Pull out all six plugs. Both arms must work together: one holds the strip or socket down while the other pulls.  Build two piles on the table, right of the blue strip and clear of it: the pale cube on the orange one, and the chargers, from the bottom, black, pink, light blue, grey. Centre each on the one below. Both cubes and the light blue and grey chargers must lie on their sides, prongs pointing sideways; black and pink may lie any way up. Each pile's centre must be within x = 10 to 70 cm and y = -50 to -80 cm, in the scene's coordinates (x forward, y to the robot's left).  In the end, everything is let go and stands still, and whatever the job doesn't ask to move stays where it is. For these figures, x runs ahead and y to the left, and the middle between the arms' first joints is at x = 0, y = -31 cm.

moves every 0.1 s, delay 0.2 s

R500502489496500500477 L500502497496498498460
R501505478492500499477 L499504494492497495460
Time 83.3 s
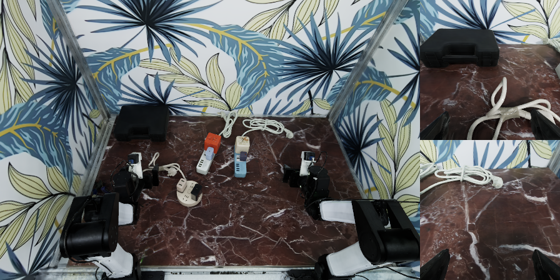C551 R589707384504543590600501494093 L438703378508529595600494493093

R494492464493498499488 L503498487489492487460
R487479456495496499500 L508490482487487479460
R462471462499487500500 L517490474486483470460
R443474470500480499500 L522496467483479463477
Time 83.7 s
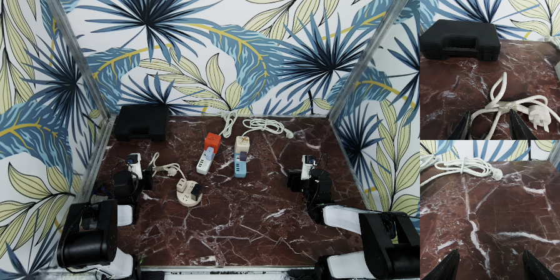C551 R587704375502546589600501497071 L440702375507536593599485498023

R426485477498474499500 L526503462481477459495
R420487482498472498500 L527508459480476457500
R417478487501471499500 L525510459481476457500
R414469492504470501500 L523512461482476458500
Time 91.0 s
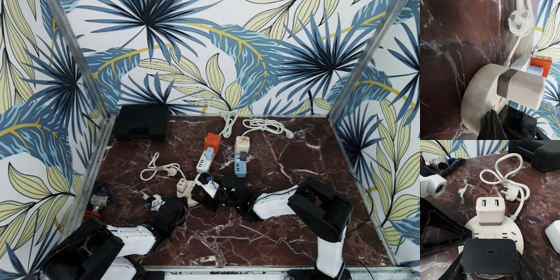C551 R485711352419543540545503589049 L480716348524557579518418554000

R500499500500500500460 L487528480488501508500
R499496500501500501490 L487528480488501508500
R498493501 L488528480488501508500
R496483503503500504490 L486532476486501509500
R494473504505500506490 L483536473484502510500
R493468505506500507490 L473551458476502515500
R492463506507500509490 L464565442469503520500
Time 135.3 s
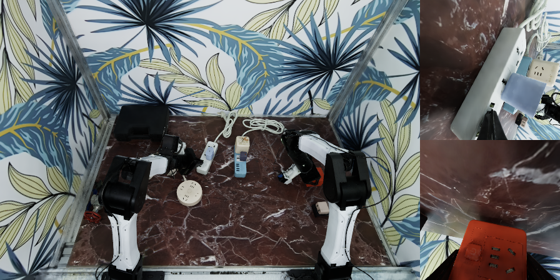C551 R612717369557582492490517598066 L495716388569562537554421529000

L497509496496499502500
L497509496496499502500
L497509496496499502500
L497509496496499502500
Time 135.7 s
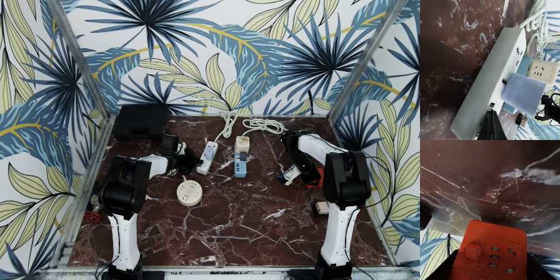C551 R612717368557581491490518598066 L495716388569562537554421529000

L497509496496499502500
L497509496496499502500
L497509496496499502500
L497509496496499502500
L497509496496499502500
R500500501 L497509496496499502500
R500501501 L497509496496499502500
R500503500499500500490 L497509496496499502500
R500505499 L497509496496499502500
R500507499498500500490 L497509496496499502500
R500507498498500500490 L497509496496499502500
R500506498 L497509496496499502500
R500504499 L497509496496499502500
R500503499499500500524 L497509496496499502500
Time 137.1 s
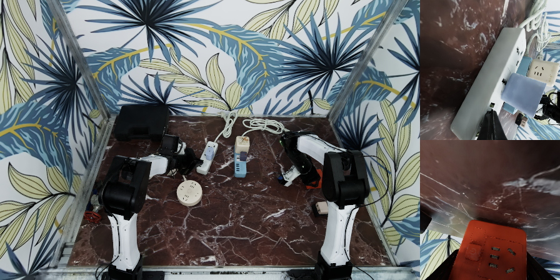C551 R612719368558581489490520597066 L495716388569562537554421529000

R500503499499500500524 L497509496496499502500
R500502499499500500522 L497509496496499502500
R500502499 L497509496496499502500
R499502499 L497509496496499502500
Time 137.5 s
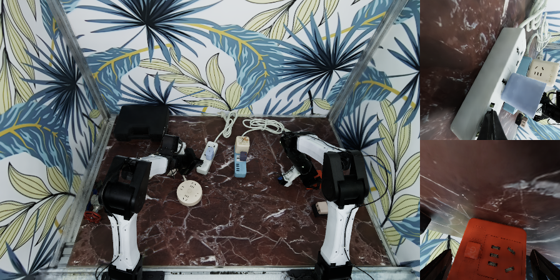C551 R612719368558581489490521597088 L495716388569562537554421529000

R499502499 L497509496496499502500
R499502499 L497509496496499502500
R497495495498501501500 L497509496496499502500
R495488492496501501500 L497509496496499502500
R487476492496503504500 L497509496496499502500
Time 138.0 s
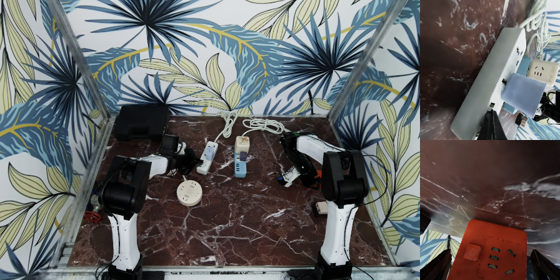C551 R612719368558580488490521597089 L495716388569562537554421529000

R478467493497505507500 L497509496496499502500
R460467499502509518500 L497509496496499502500
R446472502505514528500 L497509496496499502500
R434478507509518537500 L497509496496499502500
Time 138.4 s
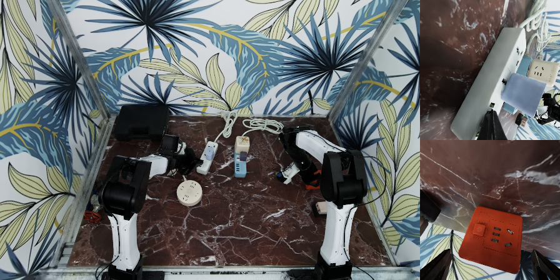C551 R607711369554583487490522597089 L495716388569562537554421529000

R427481511511520543500 L497509496496499502500
R423481514512521546500 L497509496496499502500
R421479518513521547500 L497509496496499502500
R420473523515521548500 L497509496496499502500
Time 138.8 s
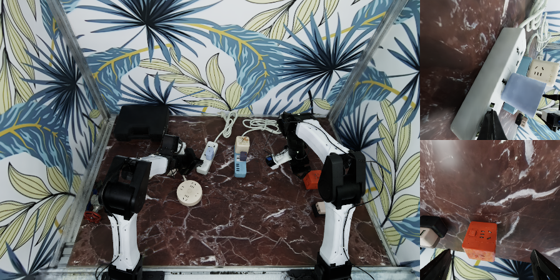C551 R587707374521597491500509600089 L495716388569562537554421529000

R420467528518521548500 L497509496496499502500
R421462531519520546500 L497509496496499502500
R421461530518520544500 L497509496496499502500
R416466530516518540475 L497509496496499502500
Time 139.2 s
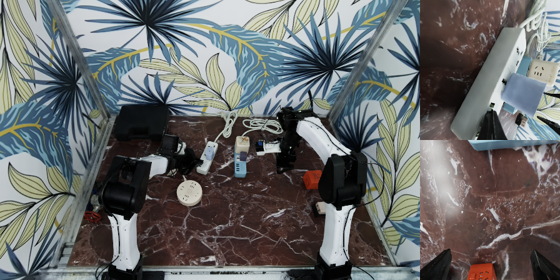C551 R568705379486599500516502599089 L495716388569562537554421529000

R410470531514516537475 L497509496496499502500
R404470533513514535486 L497509496496499502500
R402469534513513534500 L497509496496499502500
R405473534512512533500 L497509496496499502500
